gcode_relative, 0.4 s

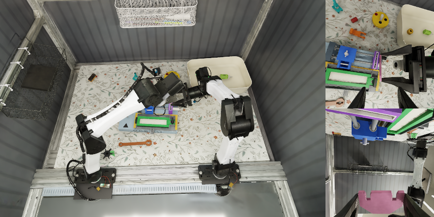R 325 -88 183, -8 95 -30, -99 -11 -9, 63. L 286 -57 274, 60 -16 -78, 7 -96 25, 42. Camera -182 -48 959, 50 1 -86, -3 -100 -3

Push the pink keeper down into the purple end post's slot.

T1 G91 G1 X0.9 Y-0.2 Z0.7 A0.4 B-0.2 C-0.1 S22.4
T2 G91 G1 X0.0 Y0.0 Z0.0 A0.0 B0.0 C0.0 S42.2
